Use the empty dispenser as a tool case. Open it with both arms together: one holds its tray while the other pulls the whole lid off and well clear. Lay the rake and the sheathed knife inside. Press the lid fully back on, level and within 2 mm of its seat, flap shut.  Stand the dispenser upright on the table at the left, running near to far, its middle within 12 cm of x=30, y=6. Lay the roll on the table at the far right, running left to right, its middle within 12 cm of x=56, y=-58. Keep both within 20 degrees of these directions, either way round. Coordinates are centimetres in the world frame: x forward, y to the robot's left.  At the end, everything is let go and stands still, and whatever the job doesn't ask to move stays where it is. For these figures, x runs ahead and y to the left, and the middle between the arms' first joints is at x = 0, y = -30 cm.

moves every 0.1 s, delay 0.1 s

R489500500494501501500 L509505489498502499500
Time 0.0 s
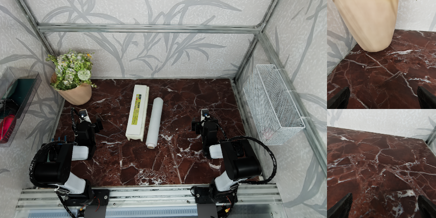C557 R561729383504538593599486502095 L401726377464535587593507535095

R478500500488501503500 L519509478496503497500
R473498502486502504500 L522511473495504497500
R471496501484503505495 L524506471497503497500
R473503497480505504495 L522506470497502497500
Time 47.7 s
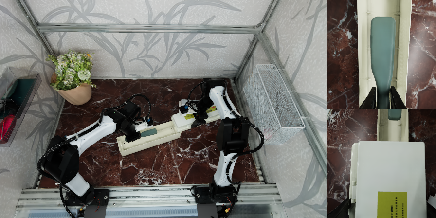C557 R537711370451585482465500594085 L473723351530595511537499407020

hold
L501506501501500499490
L502512502
L501522502
L499532499
L497537497
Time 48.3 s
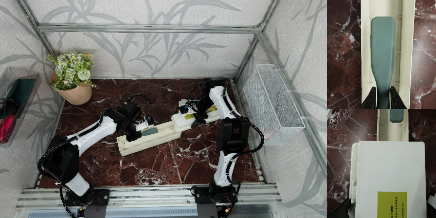C557 R537711370451585482465500594085 L474725352531594514537501407020

L498534497
L499524498
L500519498
L499518498
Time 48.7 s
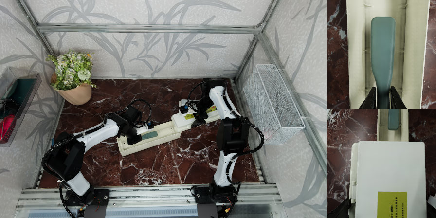C557 R537711370451585482465500594085 L474734352531594513537500407020

L498520496
L497521495
L497517495
L496515495
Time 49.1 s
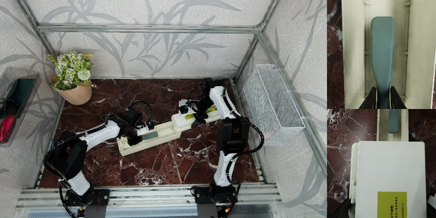C557 R537711370451585482465500594085 L474737352531594514537501407020

L496515494
L495517493498500502490
L495517492497500502490
L495515493497500502490
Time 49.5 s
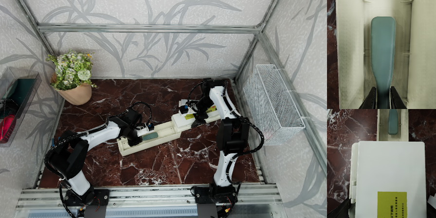C557 R537711370451585482465500594085 L474739352531594514537501407020

L495512493497500502490
L495510493498500502490
L495509493498500502490
L495509493498500502514
L494509493498500502506
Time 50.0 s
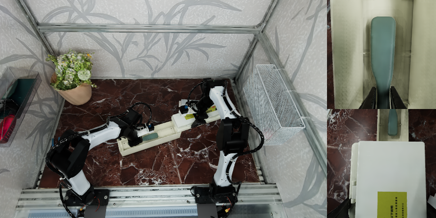C557 R537711370451585482465500594085 L474740352531594514537501407020

L495508494498500502505
L496505496
L498503498
L499502499
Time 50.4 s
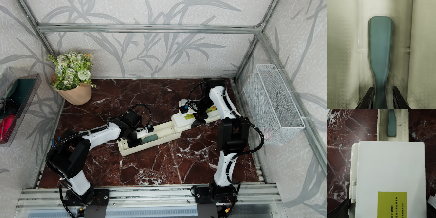C557 R537711370451585482465500594085 L473742351530595512537500407026

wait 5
L499484500
L499467500
L500451500
L501438502
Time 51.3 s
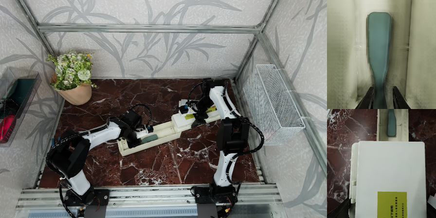C557 R537711370451585482465500594085 L473740350529595510538499407026

L486446497502494499500
L469461491500488500500
L468478487498488501500
L460489488497485502500
